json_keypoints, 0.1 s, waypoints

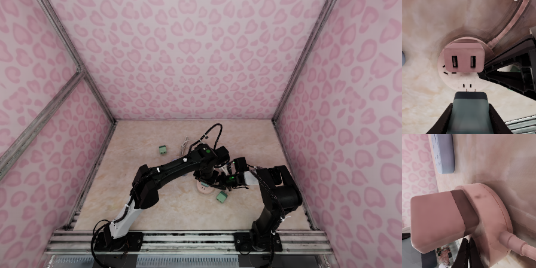R 251 -111 38, 2 89 -45, -2 -45 -89, 0. L 241 -79 97, 1 1 -100, -42 -91 -1, 39. Camera -114 -64 891, 64 1 -77, 0 -100 -1
{"right": {"points": [249.1, -218.4, 92.1, 251.5, -106.7, 47.2, 251.1, -115.6, 29.3]}, "left": {"points": [239.4, -80.1, 216.6, 228.2, -106.0, 96.3, 253.1, -52.5, 97.0]}}

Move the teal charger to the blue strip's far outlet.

{"right": {"points": [247.6, -216.5, 97.6, 249.8, -106.4, 49.0, 248.8, -115.9, 31.4]}, "left": {"points": [234.6, -79.0, 223.6, 230.4, -86.7, 103.5, 239.1, -68.7, 103.7]}}
